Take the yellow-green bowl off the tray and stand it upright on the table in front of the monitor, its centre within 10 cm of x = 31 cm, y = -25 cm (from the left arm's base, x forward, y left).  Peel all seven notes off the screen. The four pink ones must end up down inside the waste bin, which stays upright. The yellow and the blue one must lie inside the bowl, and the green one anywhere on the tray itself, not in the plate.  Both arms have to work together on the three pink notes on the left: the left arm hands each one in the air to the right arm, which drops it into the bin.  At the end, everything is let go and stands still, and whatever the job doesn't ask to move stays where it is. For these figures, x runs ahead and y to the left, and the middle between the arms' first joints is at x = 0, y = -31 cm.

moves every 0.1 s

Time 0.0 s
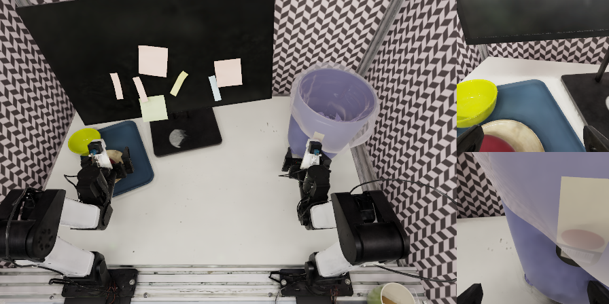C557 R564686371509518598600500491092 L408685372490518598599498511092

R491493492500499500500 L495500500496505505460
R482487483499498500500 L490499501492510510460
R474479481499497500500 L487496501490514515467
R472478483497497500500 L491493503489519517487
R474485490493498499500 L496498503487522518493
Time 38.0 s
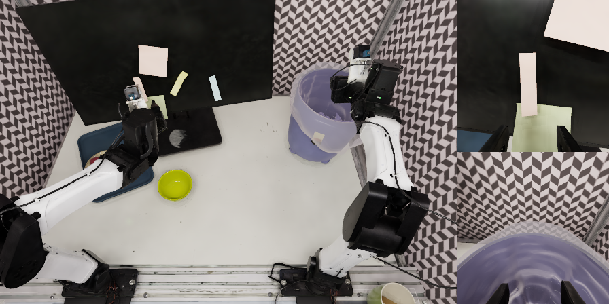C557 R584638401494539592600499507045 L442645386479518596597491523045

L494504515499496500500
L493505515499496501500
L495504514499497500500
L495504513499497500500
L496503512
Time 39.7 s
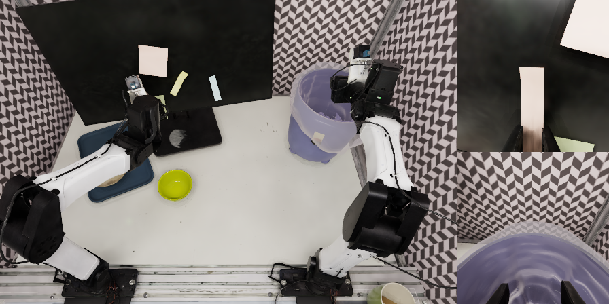C557 R584638401494539592600499506045 L439648395472519594595493530017

L500501500500500500494
L500501500500500500494
L500501500500500500494
L500501500500500500504
hold
R489491496500497502500 L500500497
R477481491501493504500 L501498495501501499500
R470473489502491505500 L501497493
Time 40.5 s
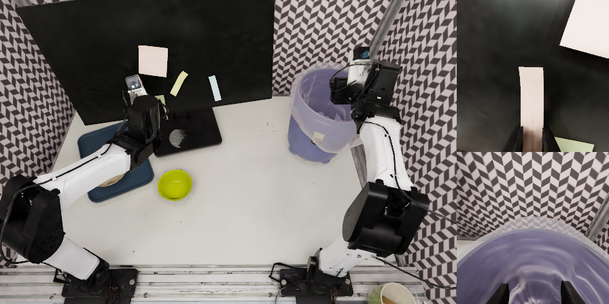C557 R583639400493541591600502507045 L439648395472519594595493530017

R460467485504489505500 L502494489
R450465483506487505500 L503491485502502499500
R445468481506486506500 L502488482503503498500
R445476480504486507500 L506485476502505499500
R447487480502486507500 L509482474502507500500
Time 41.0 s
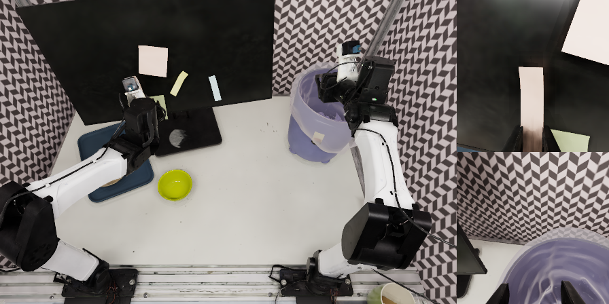C557 R567629395479536591598507520045 L439644392474517595596491528017

R448494480501487507500 L512482472501509500500
R448495480501487507500 L514488473499512502500
R448492480502488507500 L517493474497515504500
R449487480503488507500 L520497475496518505500
R449485480504488507500 L522500476496519505500
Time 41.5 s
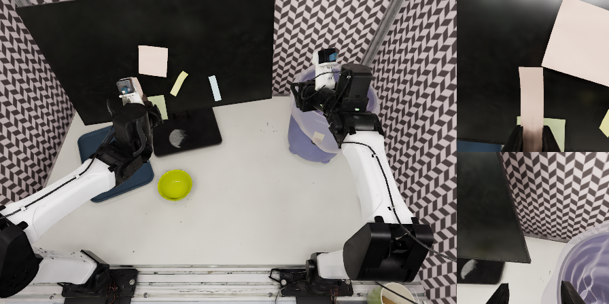C557 R549630387464536586593514533045 L442637383484514598598490517017

R450484481505488507500 L522501477496520505500
R451485481505488507500 L523501478497520506500
R451485481505488507500 L523501478497521506500
R451485481505489507500 L524501478497521506500
R451484481506489507500 L524501477497521505500
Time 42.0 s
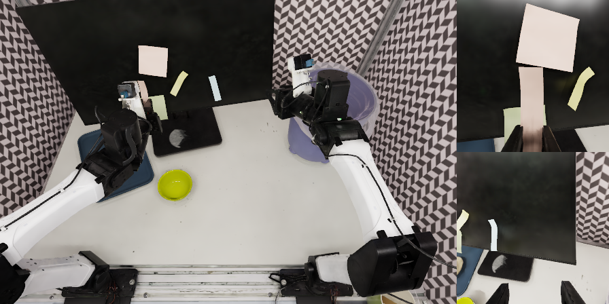C557 R530629380450532580586521546045 L448635377503515599600493498017

R453484481506490507500 L524501477497521505500
R455483482506490507500 L524502476497522505500
R456483483506491507500 L524503476497522506500
R456483483506491507500 L524503475497522506500
R455484482505492507500 L524502474497521506500
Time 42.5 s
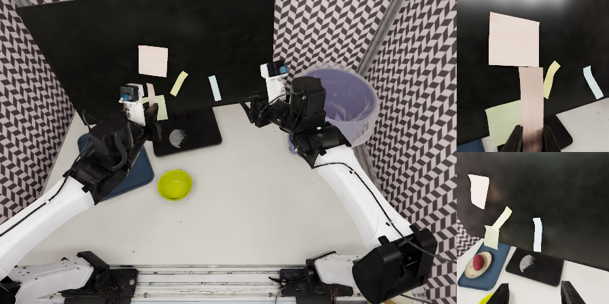C557 R512628373437527572577526558045 L454632371522516596598497478017

R456483482505492508500 L524502473497521505500
R456483483505492508500 L520503478497517504500
R457485484505492508500 L515503483498513503500
R456487485505492508500 L511503488498509502500
R454491487504492507500 L508502490499507502500
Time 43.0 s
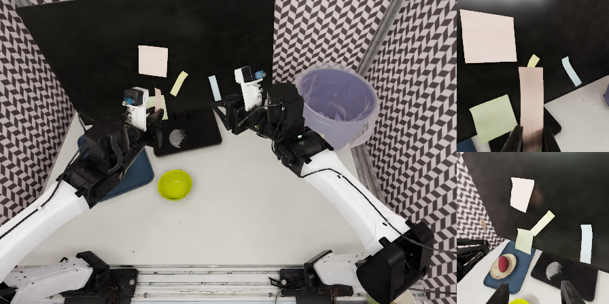C557 R495625365426520564567529568045 L458633367533519593594499467017

R453493489503491507500 L507501490499505501500
R457493490503492507500 L506500491500505501500
R468489493504495506500 L505499492500504501500
R472485496505495507500 L502500495
R475483498505496507500 L502503498
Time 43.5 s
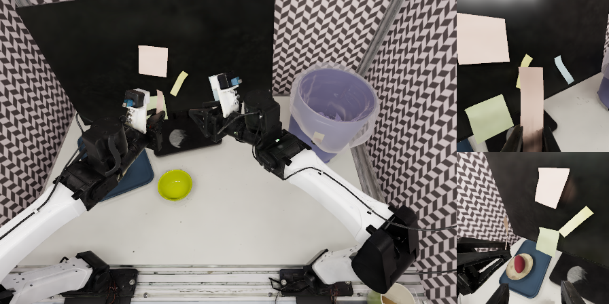C557 R481627362420517557559533574045 L459632365537519591593500463017

R475484499505496506500 L501503499
R476483498505495506500 L500503500
R479479498505496506500 L500502500
R482478498505496506500 L499502501
R482479497505496506500
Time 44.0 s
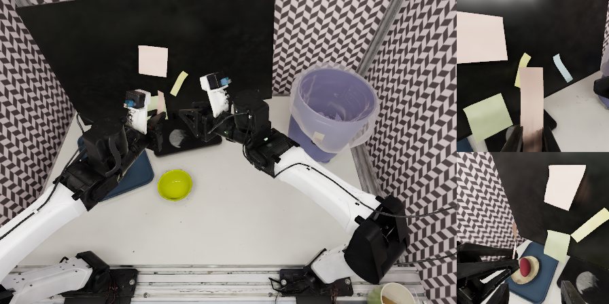C557 R475627362417515554556534576045 L459632365537519591593500462017

R483482496505496506500
R483483496505496505500
R483483496504496505500
R486483497504497505500
R489483497504497504500
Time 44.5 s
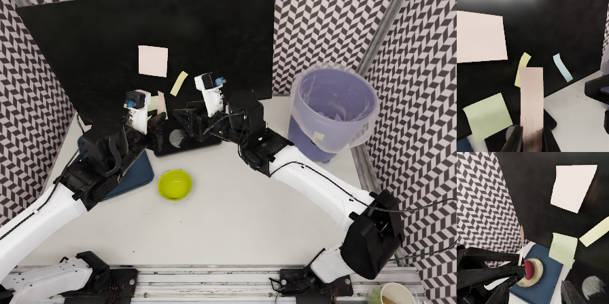C557 R472627362416513553554535577045 L459632365537520591593500462017

R491483497504498504500
R492484497504498504500
R492484497504498504500
R492485496504497503500
R493486497504498503500
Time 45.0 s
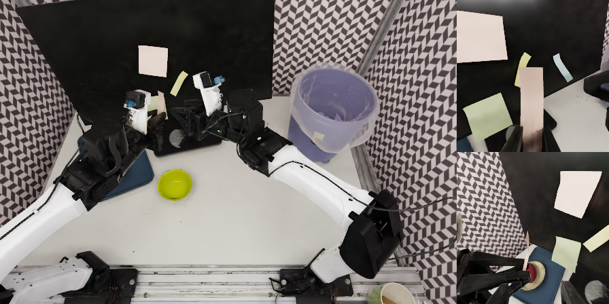C557 R471624362415511552552534578045 L459632365537520591593500462017

R496491498503499502500
R498496499
hold
hold
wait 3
R487502507
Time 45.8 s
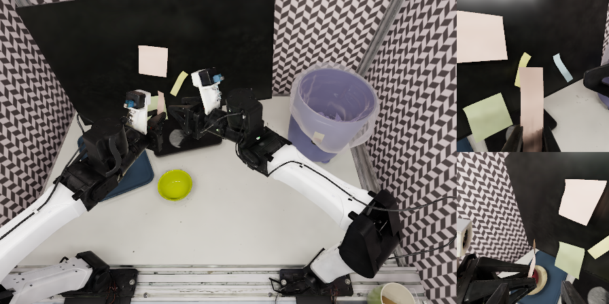C557 R470622361415508552551534579045 L459632365537520591593500462017

R474503514499501499500
R472504515
R477507515499503499500
R483505515499504499500
R486501514500504500500
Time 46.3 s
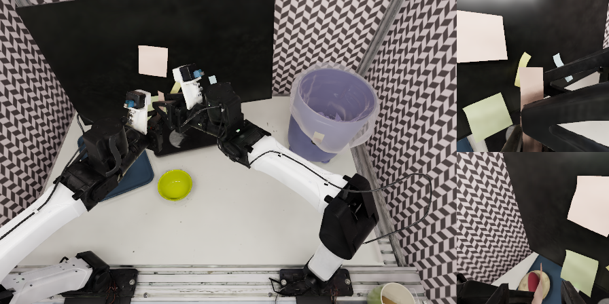C557 R459624366414509551550533580045 L459633365537520591593500462017

R488501513500503500500
R494503508499503499460
R498504505499502499460
R500504502499502499476
R499503498
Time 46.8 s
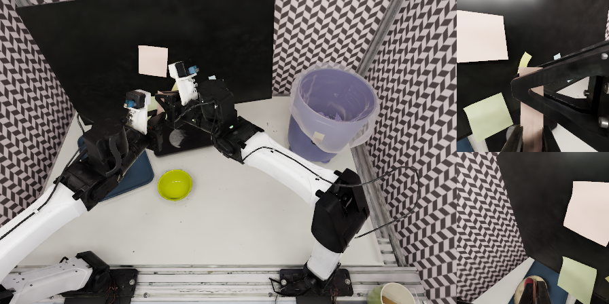C557 R457623370416508554553533578002 L459633365537520591593500463017

R499503498
R499503498
R499503498 L501500499500500499529
R499503498 L501500499500500499529
R500503499 L500500499500500499518
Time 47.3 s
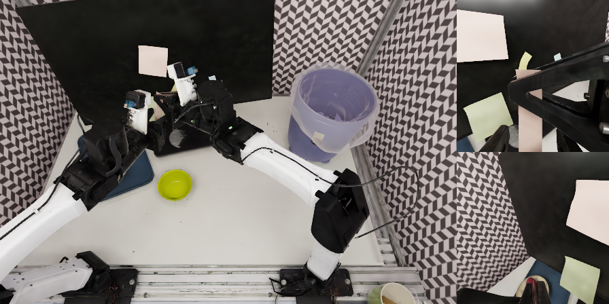C557 R456623369416508553553534578002 L459633365537520591593500463044

R502503502
R507501509499501498500
R512500517498502497500
R524498523497504496500
R535496529497506495500
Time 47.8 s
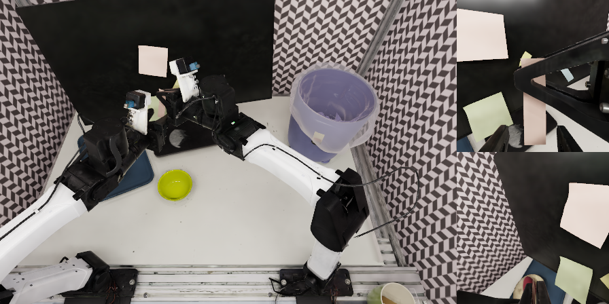C557 R459623372417511555555533577002 L459633365537520591593500463045

R536499526497506495500
R539497520496506495500
R541494514497506495500
R545488512497506495500
R537482506499505497500
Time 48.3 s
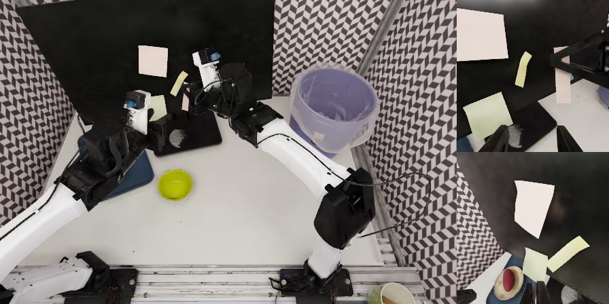C557 R474626382424522561565533568002 L459633365537520591593500463045

R538478504500505497500
R541480503499505497500
R547483505498505496500
R539485504499505497500
R540485502499505497500 L494493510501496502500
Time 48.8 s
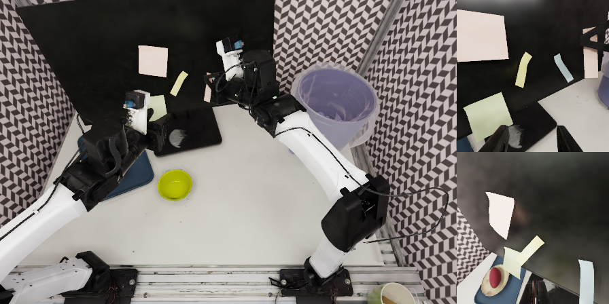C557 R488623386431528566572532562002 L459633365537519591593500463045

R540486501499504496500 L488487520501492503500
R546484502498505495500 L483481529502488504500
R539484502500505497500 L484482525501489503500
R539484500499505497500 L482484525501488505540
R540487499498504496500 L480485526500486506540
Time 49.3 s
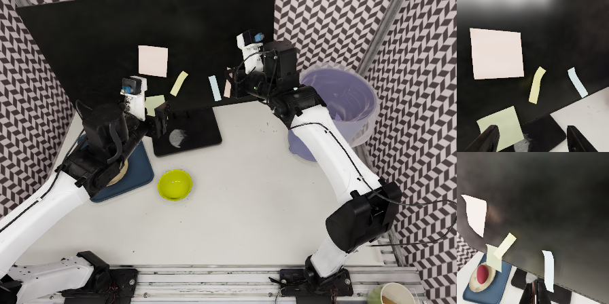C557 R501621389437534570578529556002 L456627372528517594596501471073

R546486501498505495500 L477482532500484506529
R538487500499505496500 L480488525500487506508
R537491499498505496500 L484494523499490505500
R538494499497504496500 L488500522498491505500
R545491501497505495500 L490500527497492505500
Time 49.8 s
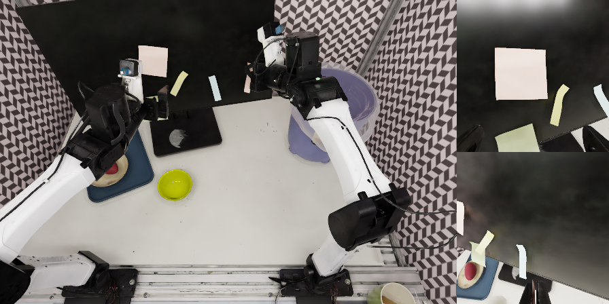C557 R516619391445539573583526549002 L452623381517517597598504482091

R537492502498505496500 L491501521498493505500
R535497503497505496500 L492501517498494504500
R536506504495504495500 L493501514498495504500
R543508507494506494500 L494500516498496504500
R536507506495505495500 L494501514498496504500
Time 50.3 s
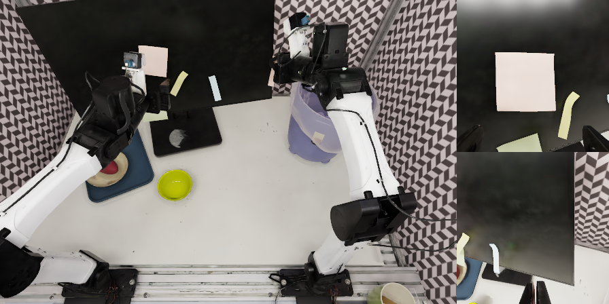C557 R532616393454544577589522541002 L451623387513519597599505486091

R534509505495505495500 L494502510498496503500
R536510505495505495500 L495501506499497503500
R543510507495506495500 L494499505499497503500
R537509506496505496500 L494499505499497503500
R535511505496505496500 L494499505499497503500
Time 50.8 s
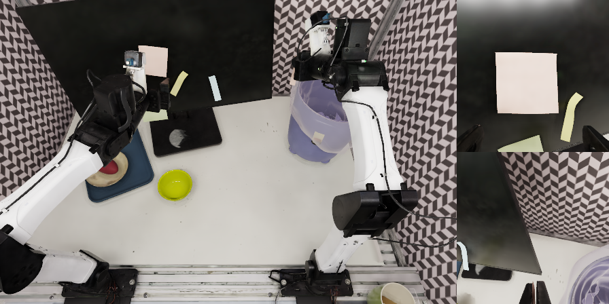C557 R546618396463550579593517532002 L451624388512520597599506487091

R535513504496505495500 L495500504499498502500
R541514506496506495500 L497502503
R535511505497506496500 L498502501
R535514506497506496500 L500501501
R536515506497506495500
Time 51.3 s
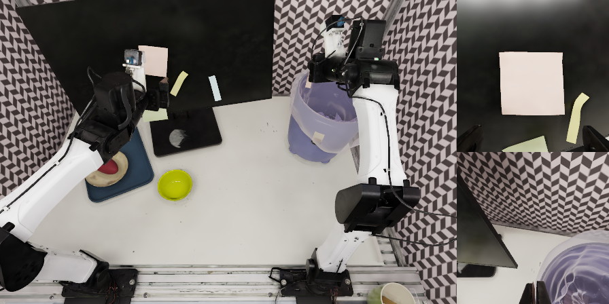C557 R557622398471554579596513526002 L450624389510521597599508488091

R543519508497508494500
R537517506497507495500
R536521506496508495500
R536525506496508494500
R540529508495509494500
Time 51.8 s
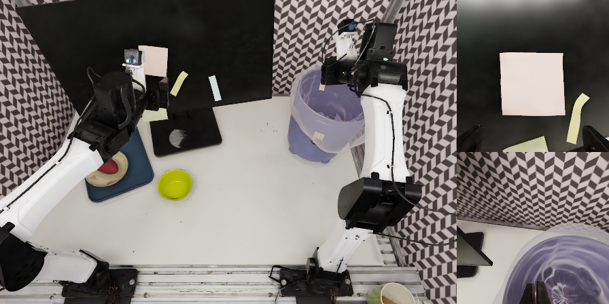C557 R569627399480558579598508519002 L450624389510521597599508488091

R537527508496508495500
R531525508497507495500
R524524506498506496500
R521521505499506496500
R521518505500506497500
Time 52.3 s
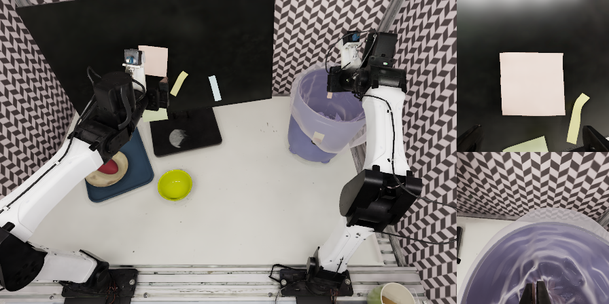C557 R577637401488563577599504512002 L450624389510521597599508488091

R520513504501505497500
R518508503502505497500
R516507502501504497500
R515506501501504497500
R515505501501504498500
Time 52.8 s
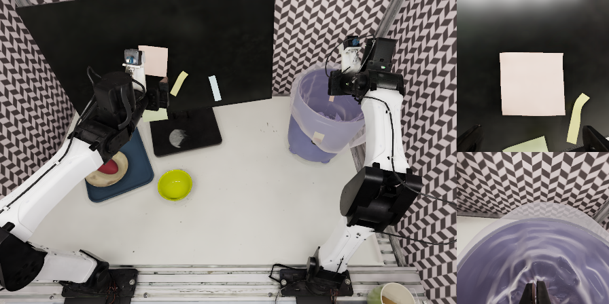C557 R580640402491563577600501510002 L450624389510521597599508488091

R515507500501504498500
R514505500501504498500
R512502500501504499500
R510499499501503499540
R510498499501503499540
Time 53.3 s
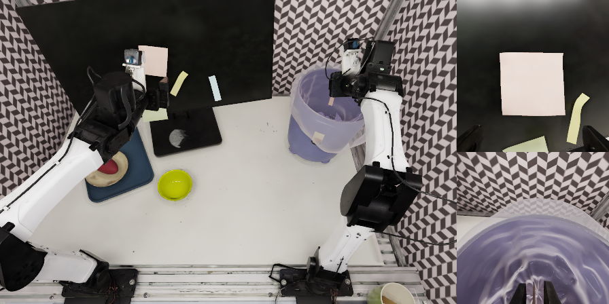C557 R581642403493564577600500508027 L450624389510521597599508488091

R509498499501503499530
R509498499501503499506
R508498499
R505499499
R502499499
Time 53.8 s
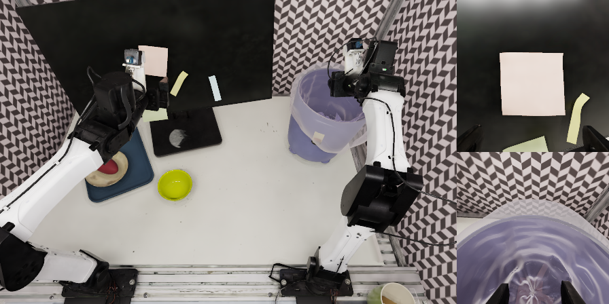C557 R584642403496563577600499506045 L450624389510521597599508488091

hold
R499498498
R499498498
R499498498
R499497499
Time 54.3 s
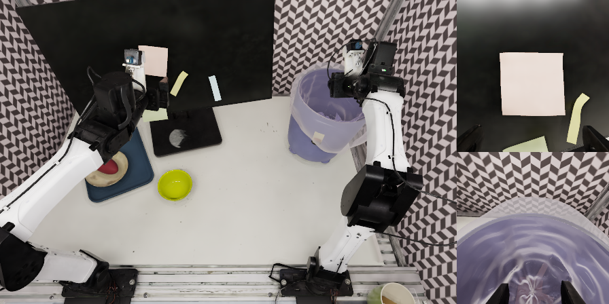C557 R584643403496564577600499506045 L450624389510521597599508488091

R499496499
R499497499
hold
hold
hold
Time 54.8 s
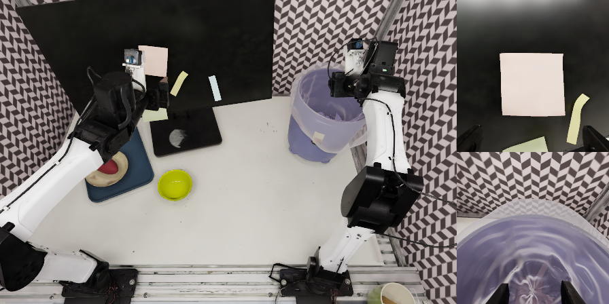C557 R584642402496563578600499506045 L450624389510521597599508488091

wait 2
L501501506500499500500
L502502512499499501500
L502503516
L501504516499498501500
L500504514
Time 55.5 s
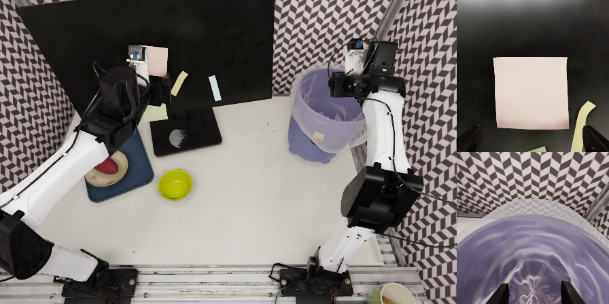C557 R584642402496563578600499506045 L451625394509522597599508489091

L501502514
L500501513499498500500
L500501512
L500501509
L499504507
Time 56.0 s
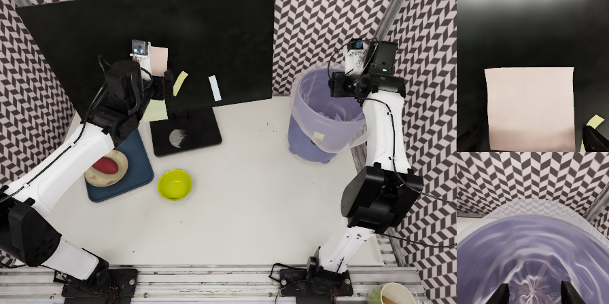C557 R584642402496563578600499506045 L451625399507522597599508491091

L499504505
L500502503
hold
hold
hold
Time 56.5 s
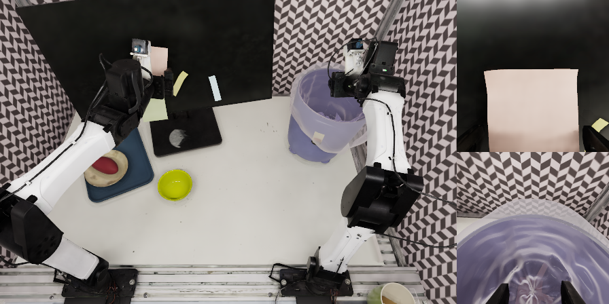C557 R584642402496563578600499506045 L451626400507522597599508491091

L500502500
L500502500499500501476
L500502500499500501476
L500502500499500501486
L499503500499499501493
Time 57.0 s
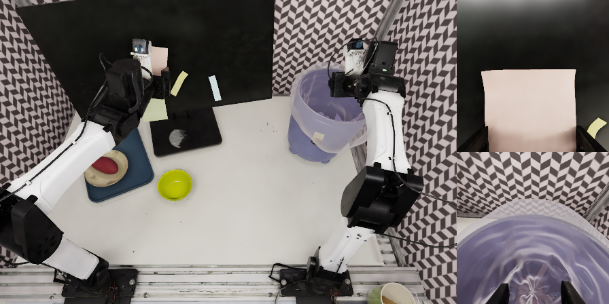C557 R584642402496563578600499506045 L451626400507522597599508491074

L499502500499499501493
L499502500499499501494
L499502500500499500504
L499502500500499500490
R489491496501496504500 L499500497
R478481492502492508500 L499499495501499500504
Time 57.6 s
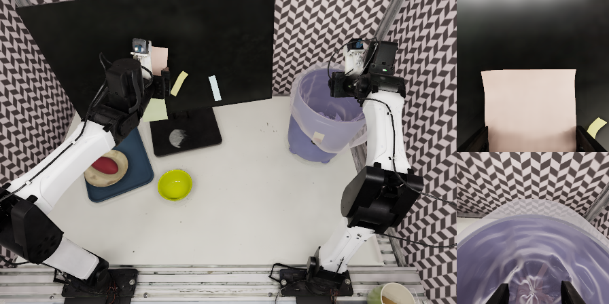C557 R583642402495563577600500506045 L451626400507523597599508491074

R472474488502490511500 L499498494
R463471483503487513500 L498495490501500500500
R455472480504486514500 L497491486502500499490
R448478477503485514500 L497489482503500499490
R457488483501488511500 L497489483503501499504
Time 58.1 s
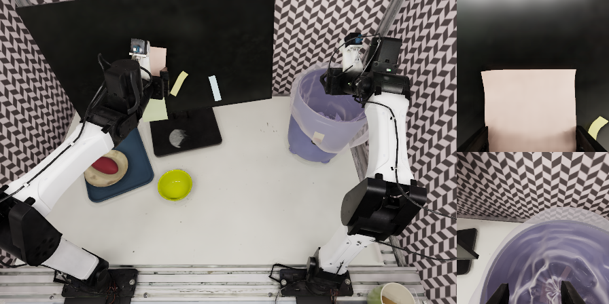C557 R572633397478558579598512518045 L450625399506522597599509492074

R458496484500488511500 L501488478502503499500
R458500484499488512500 L504489475501504498500
R452500481500486514500 L505491470501505499490
R460493486502488511500 L505493475500505499490
R460488486504488511500 L507501472500507498504
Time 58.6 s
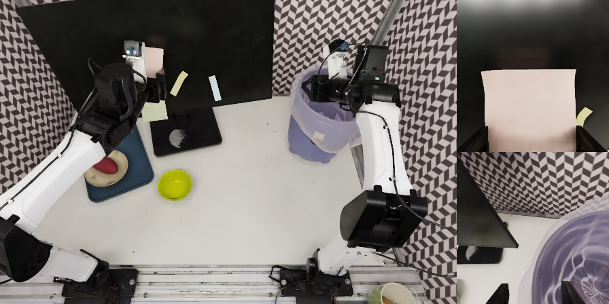C557 R558633391462555574593524529045 L450620392508520598599508490074

R458488486504488511500 L511510468499509498500
R451491483504487513500 L515517462499512497500
R461492487503489510500 L514508470500511496490
R462490487504489511500 L515504471502512495490
R461489486504489512500 L517505470502513494504
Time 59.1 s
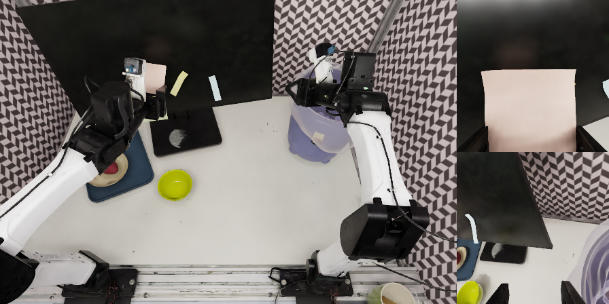C557 R545632386448548571585534540045 L452626382516522596598507482074

R453491482503487513500 L520513464502514494500
R462490486503489510500 L517507472502512494500
R463488486504489511500 L516504471503512494490
R461489485504489511500 L516503470503513493490
R454490481504487513500 L519509463502515493504
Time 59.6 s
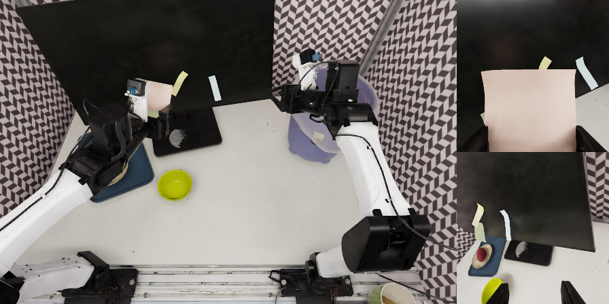C557 R533631381437541566577542548045 L456632372526523594596505472074

R463489485504489510500 L516504471502512494500
R464487486504489511500 L512499481502509495500
R463487485504489511500 L509496490502506496490
R455489481504487513500 L507497493502505496490
R465490484503489510500 L507498493502505497504
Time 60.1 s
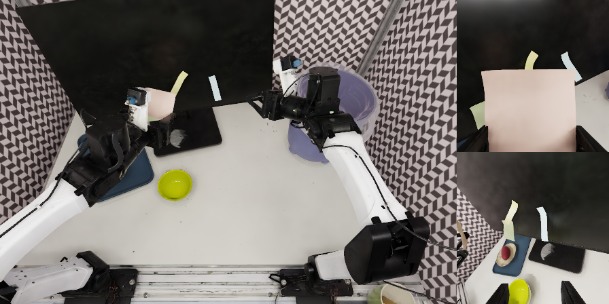C557 R516630374423530557563550559045 L458633367533521592594502466074

R466488485504490510500 L507498493502505497500
R464486485505490511500 L505498493501504497500
R456488480504487513500 L504496495501502498490
R466489484504490510500 L502497498
R467487486504490511500 L501500500500500500504
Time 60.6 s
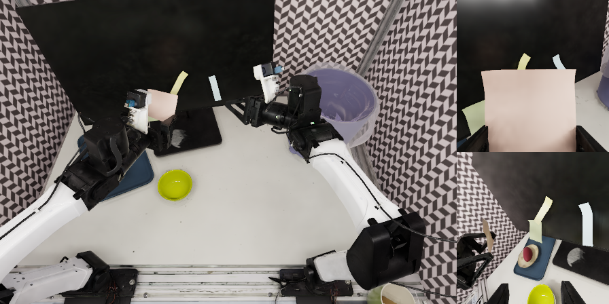C557 R503628369414519548550556566045 L460632365537519591593500462074

R464487486505490511500
R459489483504488512500
R466493487503490510500 L499502501500500500490
R471496493502492508500 L499502501
R474499497502493507500 L499501501500500500504
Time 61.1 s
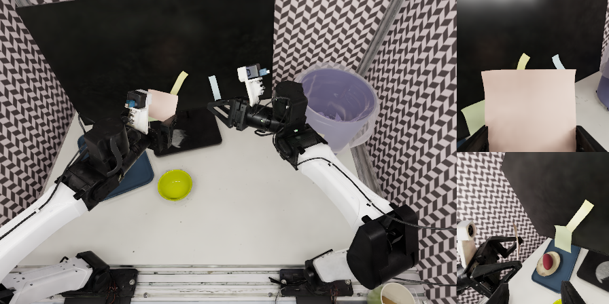C557 R491624364408506539535558573045 L460632365537519591592500462074

R474500497501493506500
R477502498501494506500
R481502498501495505500 L500500500500500500490
R483503499501495504500
R485503499501496503500 L500500500500500500504
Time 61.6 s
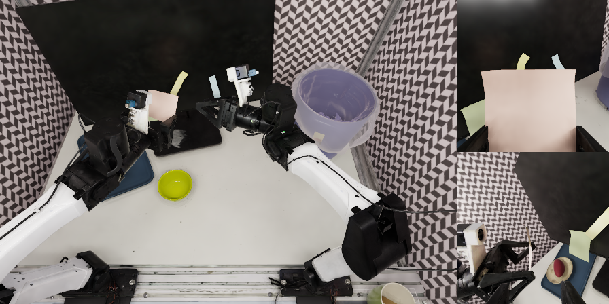C557 R484623363406499534527559576045 L460632365537519591592500462074

R485505499500496502500
R485504498500496502500
R485504498500496502500 L500500500500500500490
R489504500500497502500
R492504501 L500500500500500500504
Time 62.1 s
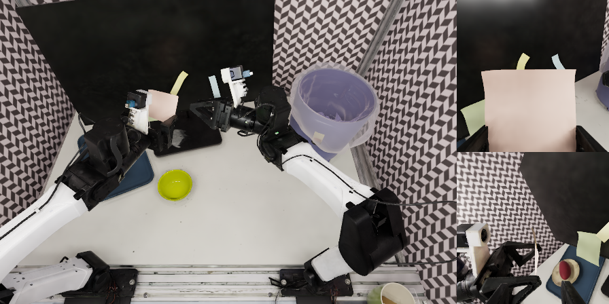C557 R481623362405497531523560577045 L460632365538519591592500462074

R494504501
R494505501
R494507501 L500500500500500500490
R495507500
R497504500 L500500500500500500504
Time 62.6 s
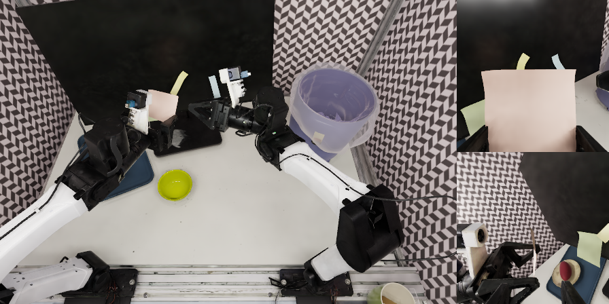C557 R480624363405496531522560577045 L460632365538519591592500462074

R498501499
hold
L500500500500500500490
hold
L500500500500500500504
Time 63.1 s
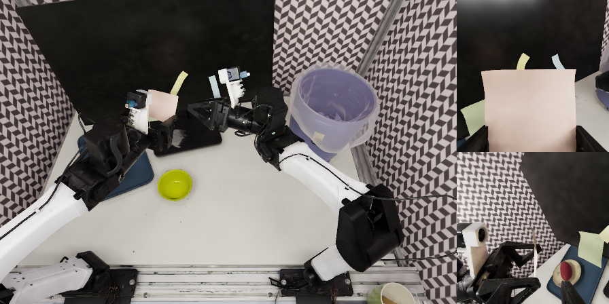C557 R480624362405496530522560577045 L460632365538519591592500462074

hold
R486500504500501499500
R471500508500502498500 L500500500500500500490
R470499509501502498500
R475496512501504498500 L500500500500500500504
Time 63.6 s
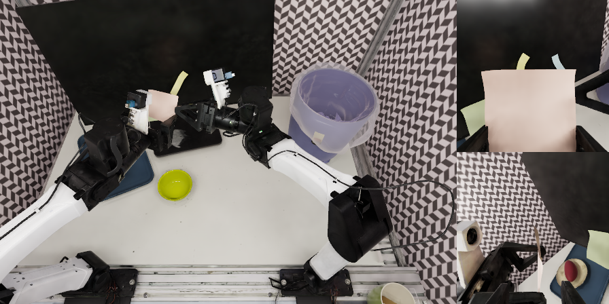C557 R471626362404498527520561577045 L460632365538519591592500462074

R481494514502506499500
R484492515502506499500
R485494512502505499500 L500500500500500500490
R493496510501505499460
R498496509501505499460 L500500500500500500504
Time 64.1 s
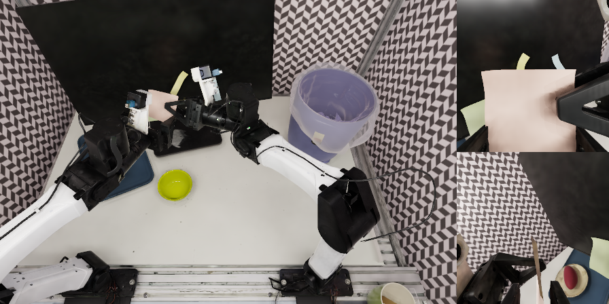C557 R465626365404498530523560577014 L460632365538519591592500462074

R501495507501504500475
R501493504
R501493503 L500501500499500501490
R501493503
R501493503 L500501500499500501504
